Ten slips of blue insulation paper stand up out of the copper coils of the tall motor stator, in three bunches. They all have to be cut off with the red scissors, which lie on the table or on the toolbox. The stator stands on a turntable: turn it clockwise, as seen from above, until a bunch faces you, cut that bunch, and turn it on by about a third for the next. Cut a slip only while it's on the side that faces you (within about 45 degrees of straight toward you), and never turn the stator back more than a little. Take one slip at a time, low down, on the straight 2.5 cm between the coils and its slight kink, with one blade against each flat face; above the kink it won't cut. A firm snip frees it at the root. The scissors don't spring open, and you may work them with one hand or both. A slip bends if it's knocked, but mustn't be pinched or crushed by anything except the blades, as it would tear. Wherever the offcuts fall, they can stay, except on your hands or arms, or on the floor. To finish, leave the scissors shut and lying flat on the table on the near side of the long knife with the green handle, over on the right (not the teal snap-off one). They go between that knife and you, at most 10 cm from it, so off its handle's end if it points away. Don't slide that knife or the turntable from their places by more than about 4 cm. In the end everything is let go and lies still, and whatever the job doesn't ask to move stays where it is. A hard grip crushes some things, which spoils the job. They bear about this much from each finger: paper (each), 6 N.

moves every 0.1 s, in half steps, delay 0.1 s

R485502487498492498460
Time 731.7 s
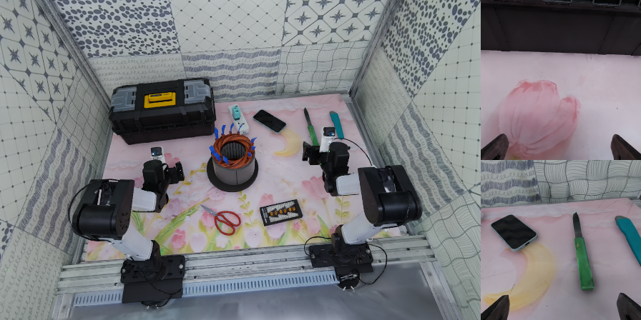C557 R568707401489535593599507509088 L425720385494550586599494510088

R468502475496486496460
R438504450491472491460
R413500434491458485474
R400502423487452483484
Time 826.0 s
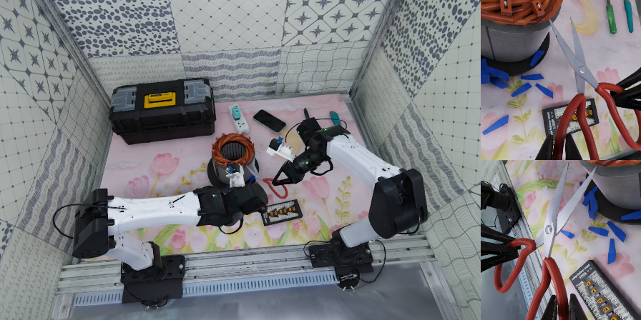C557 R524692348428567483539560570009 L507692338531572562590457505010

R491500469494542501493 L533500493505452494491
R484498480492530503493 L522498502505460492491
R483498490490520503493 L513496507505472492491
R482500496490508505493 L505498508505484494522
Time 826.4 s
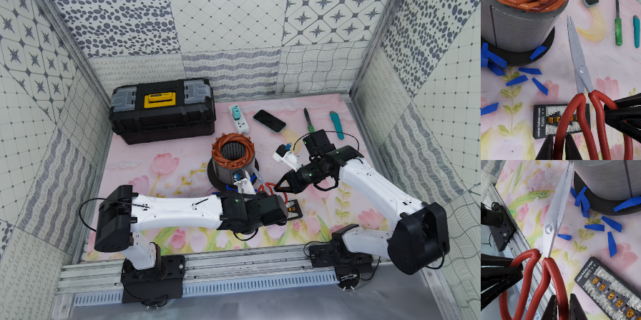C557 R524692344426568497551558563009 L512692336521572567587455520010

R486502495490504505493 L503498506504492498522
R493502493488504503493 L506500505504496500517
R495504486484504501493 L500508504505500507500
R498506482480504500493 L498512504505502510500
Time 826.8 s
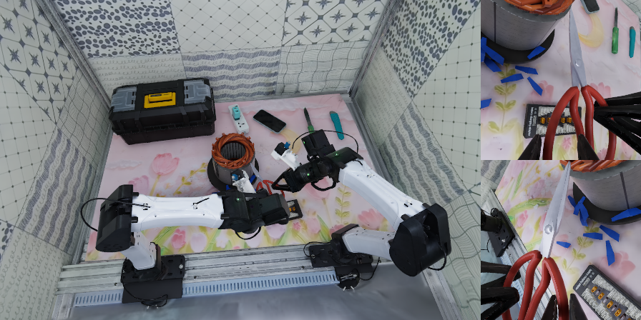C557 R523692346425566500550556566009 L512690336522571567583450525031

R498506482480504500493 L498512504505502510500
R499506484482502500493 L496510504505502510500
R497504484486500501493 L496506504505502508500
R497502484488498503493 L494500499505502508500
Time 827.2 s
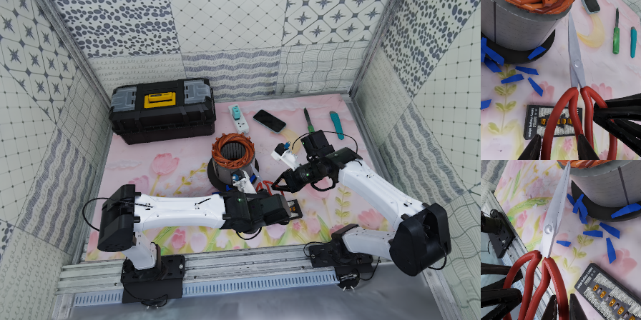C557 R523693345426567499552558562009 L513691337521571568584451525031

R497498486490498503493 L492492495503502506500
R497498486492496503493 L489478485
R497498490496496504493 L488466477
R496498498 L485454467
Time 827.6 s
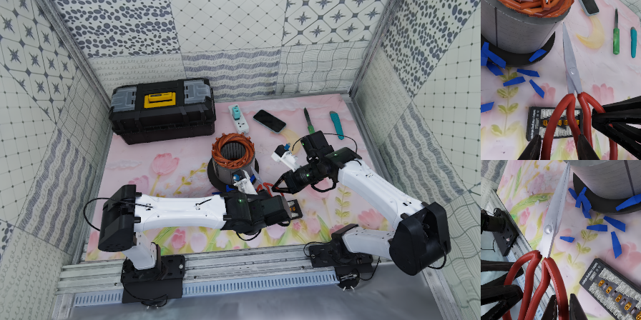C557 R522692343425566494551563559009 L512690336520570569586454523031

R499500506 L483444460
R520504520506506503493 L465444463
R542506528503512506493 L447444467499496494500
R584506544498522518493 L409450480499496494500
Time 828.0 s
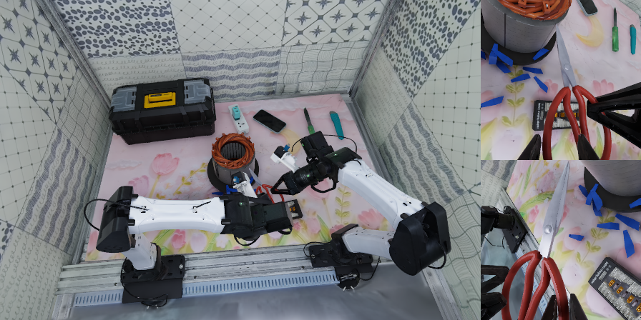C557 R524692344423564495550565557009 L510684330519570569587455522031

R610502546493526532493 L378458491498496496500
R622502547492532541493 L357476499
R617504541492532545493 L355486505
R603502543498536544493 L383496506
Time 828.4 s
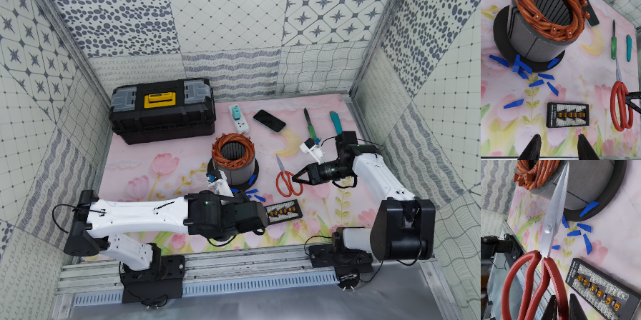C557 R545695356415552512552576539009 L491677330521569570584451523031

R594498553502542540493 L411502502497502506500
R579496565507550533493 L450510496497504506500
R570502574508556525493 L472514494495504508500
R557512583505564516493 L485512493495504506500
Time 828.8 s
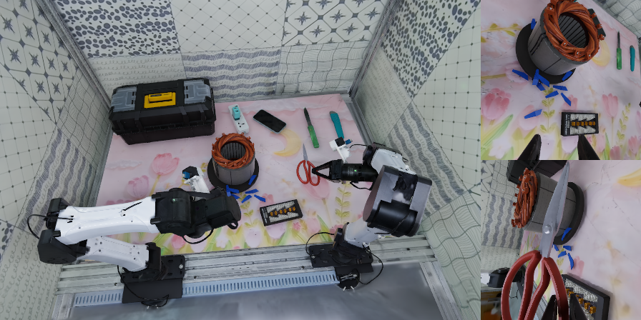C557 R560698365414538535547585524009 L482676331520568570584451523031

R554514593503570510493 L489510493496502504500
R555516605504574500493 L489510493496502504500
R564520620503578492493 L489510493
R566542620496580478493 L490508495
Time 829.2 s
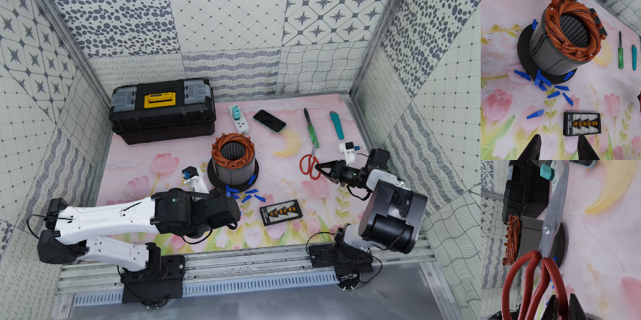C557 R564706374427538557549587505009 L481677331519569570585453523031

R570554617491580467493 L492506495
R571570603484570454493 L496502496
R571586583479560444493
R563570560481544448493
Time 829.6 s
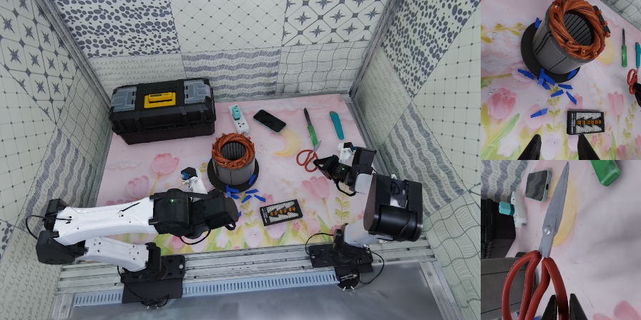C557 R567720384451558565560577478009 L480677331519570569586454523031

R560546549488532453493
R553514541499524464493
R542500530504518474493
R532494523506512482493
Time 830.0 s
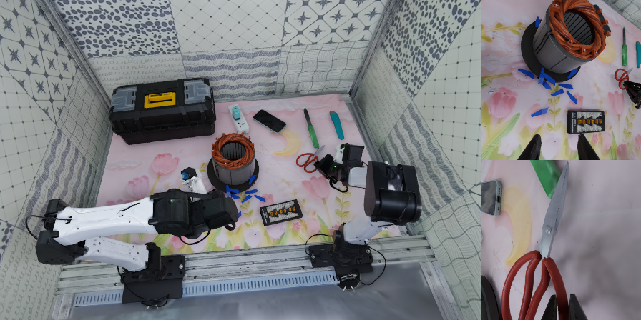C557 R571727387466569564569564467009 L480677330519570569586454523031

R528492521507510487493
R524490520507508489493
R524490520507508489493
R520488520507506491493
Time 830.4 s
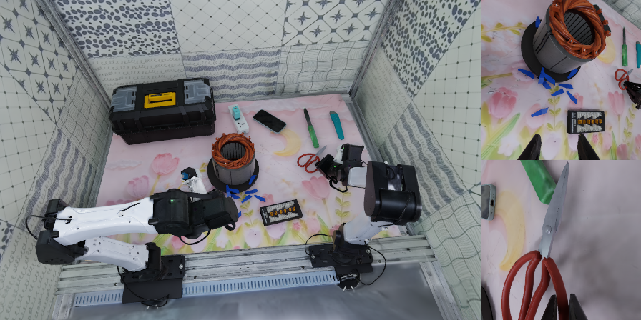C557 R573727388470570565570562465009 L480677330519570569586454523031

R517490518507504493493
R509492513507502495493
R505496507
R502496504
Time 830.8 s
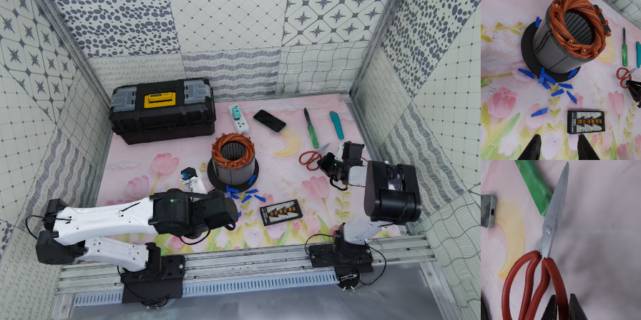C557 R574726390473569567571561465009 L480677330519570569586454523031

hold
hold
hold
hold
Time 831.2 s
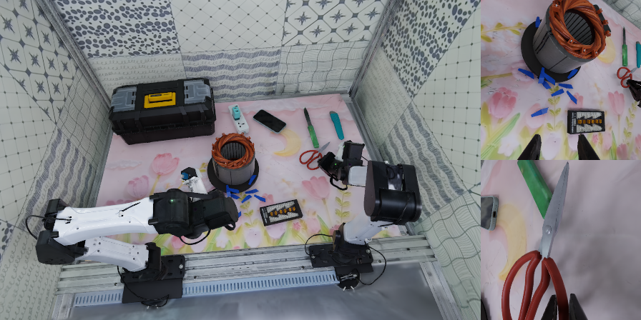C557 R574726390473569567572561466009 L480677330519570569586454523031

R498512496496500500493
R496522496492502497493
R498530496492502495493
R498532496492502495493
R498526498
R498522498
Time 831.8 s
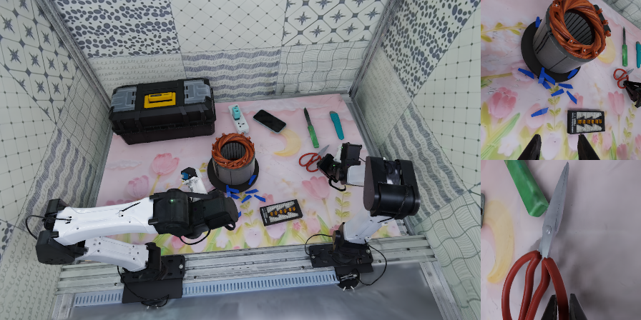C557 R575730390475572565572558463009 L480677330519570569586454523031

R498518498
R496516496
R495514492
R495512490
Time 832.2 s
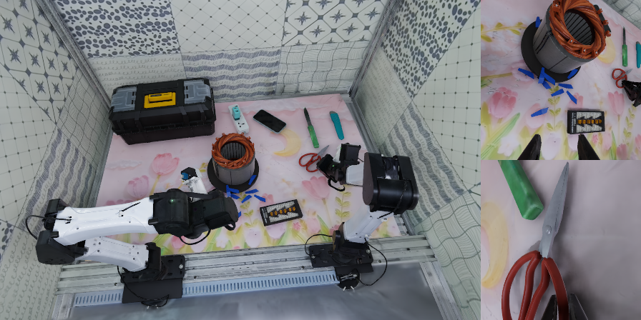C557 R575731391476571566573558464009 L480677330519570569586454523031

R495512488496500500522
R495510488496500500522
R495508486494500499517
R504516480490504499500
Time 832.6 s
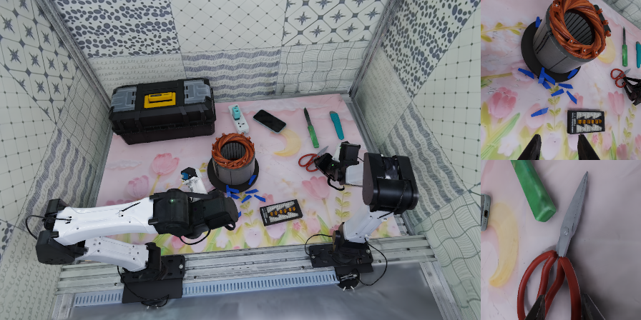C557 R574730392474569568573560467029 L480677330519570569586454523031

R504508476490504499500
R504498474490504499500
R507464464490504499500
R510428459490502499500
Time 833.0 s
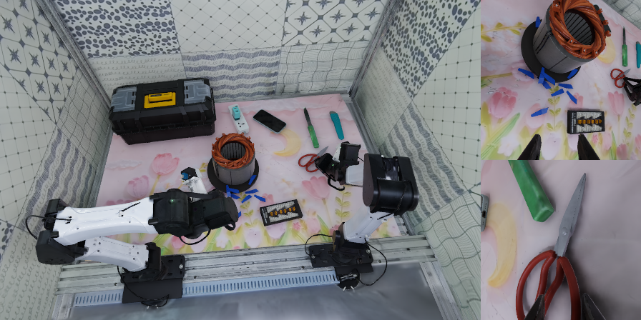C557 R574729391476570567573559465029 L480677330519570569586454523031

R508402457492500499500
R510398455490500501500
R504428450486500503500
R499456446479498506500
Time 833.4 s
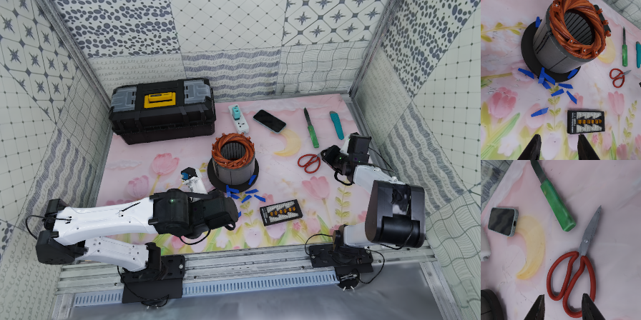C557 R577709389479567571574559467029 L480677330519570569586454523031

R492490453479496506500
R491504465481496506500
R490508473487496507500
R492502481492496505500
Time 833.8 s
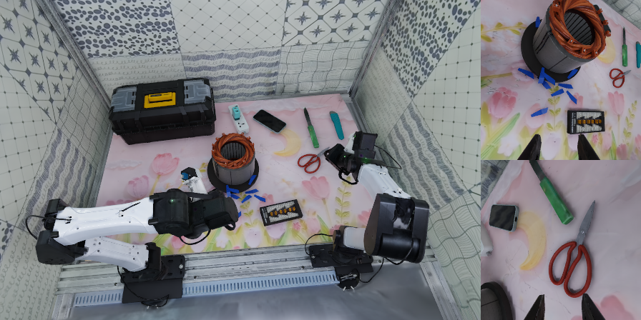C557 R577708385478572566574557463029 L480677330519570569585454523031

R493496487495498506500
R491494489497498506500
R495492493
R496492496
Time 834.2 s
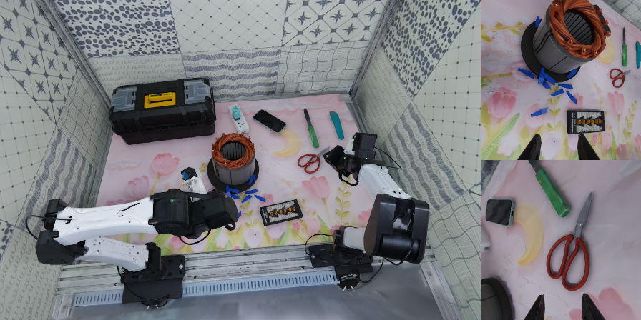C557 R577708383476573565573557463029 L480677331519570569585453523031

R498496500
hold
hold
hold
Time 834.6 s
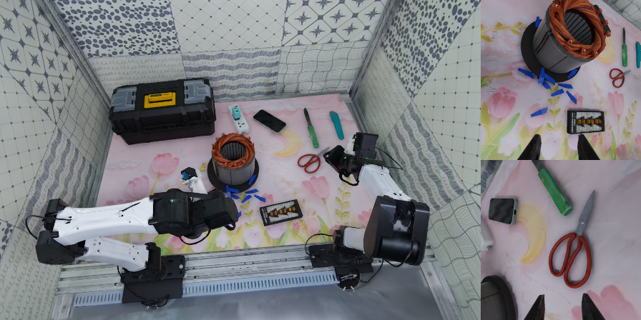C557 R576707383475572565573558463029 L480677331519570569585453523031

hold
hold
hold
hold
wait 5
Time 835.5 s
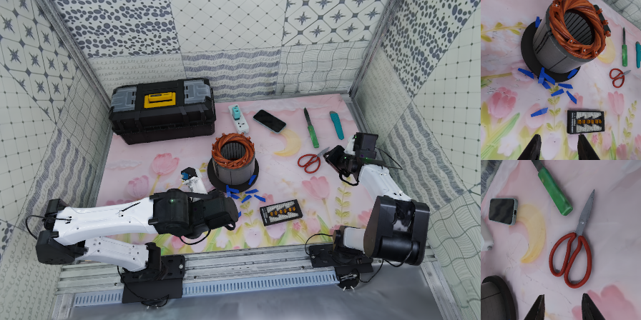C557 R576707383475572565572558463029 L480677331519570569585453523031

hold
hold
hold
hold
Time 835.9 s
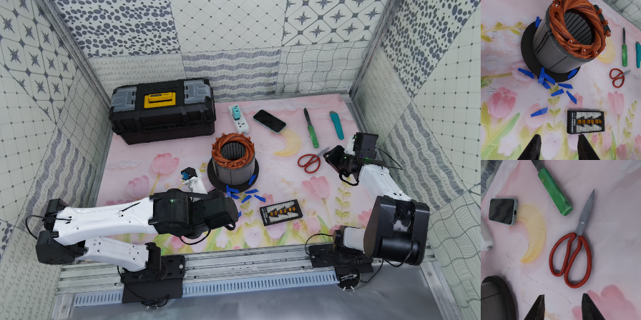C557 R576707383475572565572558463029 L480677331519570569585453523031

done
